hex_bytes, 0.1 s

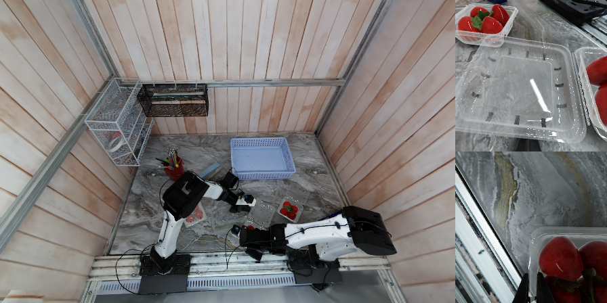R 87 866 188, -31 93 17, 47 0 89, 10. L 106 887 345, 80 49 -35, -40 0 -92, 0. Camera 900, 0 78 63, 100 1 0

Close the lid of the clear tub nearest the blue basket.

7EE8088077FB7F5805EB68AB7CF7CD80680780DFFF
